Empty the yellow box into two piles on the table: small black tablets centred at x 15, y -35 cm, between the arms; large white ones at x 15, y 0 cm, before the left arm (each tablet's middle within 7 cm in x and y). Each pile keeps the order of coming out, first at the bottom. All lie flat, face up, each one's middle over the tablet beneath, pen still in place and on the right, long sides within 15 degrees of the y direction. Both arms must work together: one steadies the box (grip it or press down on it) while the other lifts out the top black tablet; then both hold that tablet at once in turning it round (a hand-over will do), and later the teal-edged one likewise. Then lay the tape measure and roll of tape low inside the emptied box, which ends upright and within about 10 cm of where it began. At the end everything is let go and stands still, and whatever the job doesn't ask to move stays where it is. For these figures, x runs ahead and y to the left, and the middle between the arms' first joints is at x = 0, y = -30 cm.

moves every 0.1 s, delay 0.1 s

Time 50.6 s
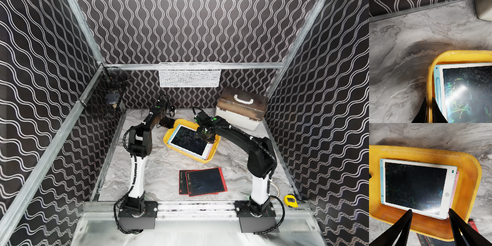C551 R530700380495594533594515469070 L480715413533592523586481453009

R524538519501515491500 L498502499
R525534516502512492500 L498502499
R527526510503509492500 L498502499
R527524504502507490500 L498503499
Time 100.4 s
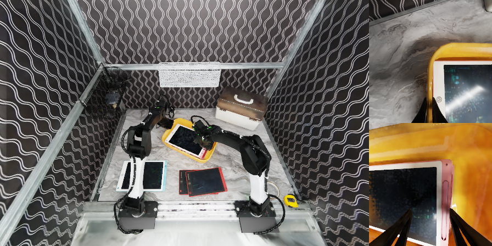C551 R531716379498594534586519453071 L476715412526593525587489452009

R437391534548495556500 L530506478490502495493
R442392530548496557500 L528506479490502495493
R446392526548497558500 L527506480490502495493
R450392522548497559500 L525505481490502495493
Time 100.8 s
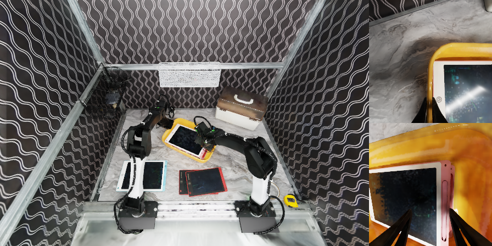C551 R531715379492591542584529454071 L476715412526593525587489452009

R455396517545497559500 L522504482491502495493
R461401512542496559500 L519503485491502495493
R463404511537493560500 L515502487491502495493
R465409510531490558500 L511501490491502495493
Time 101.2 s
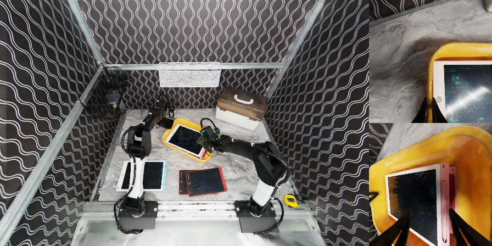C551 R532712378479581555575550457071 L476715413526593525587489451009

R462413514526486554500 L507501491491502495493
R459420518523484548500 L502500493491501495493
R461437521520485540500 L502500492492500495493
R470455521517487533500 L502500491492499495493
